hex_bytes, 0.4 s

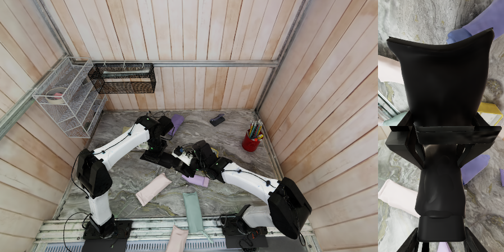R -44 729 364, -75 59 29, 36 0 93, 52. L -153 730 404, -3 100 1, 34 0 94, 57. Camera 880, 0 77 64, 100 0 0

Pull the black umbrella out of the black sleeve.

7D98037C3800800800E2D8D07F27FF80985A7CC755
